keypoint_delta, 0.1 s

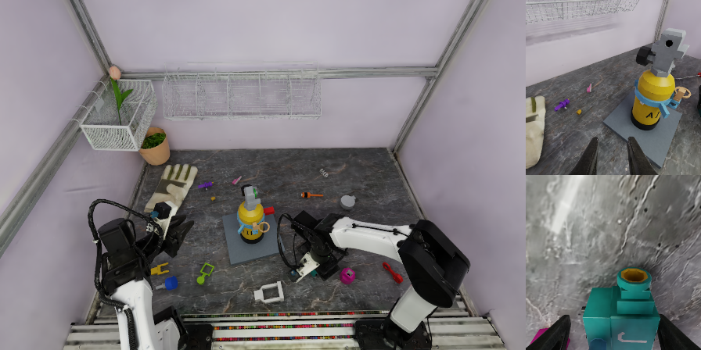R 175 847 311, 2 100 -2, -57 3 82, 80. L -214 649 361, 56 30 77, 81 1 -59, 25. Camera 878, 0 77 63, 100 0 0

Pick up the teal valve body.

R499507502498502498491498505 L500500500496500503504500497
